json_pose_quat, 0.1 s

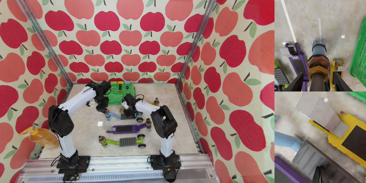R 322 -34 52, 16 35 -93, 59 -79 -19, 0. L 316 124 147, -1 -8 -100, 100 -3 0, 52. Camera -142 -90 879, 66 -3 -75, -2 -100 2
{"right": {"position": [0.322, -0.034, 0.052], "rotation": [0.144, -0.936, -0.293, -0.129], "gripper": 0.000}, "left": {"position": [0.316, 0.124, 0.147], "rotation": [0.027, 0.718, 0.695, -0.031], "gripper": 0.052}}

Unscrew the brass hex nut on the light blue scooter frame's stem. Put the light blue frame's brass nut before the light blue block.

{"right": {"position": [0.310, -0.047, 0.028], "rotation": [0.119, -0.945, -0.291, -0.091]}, "left": {"position": [0.316, 0.125, 0.147], "rotation": [0.028, 0.871, 0.490, -0.023]}}
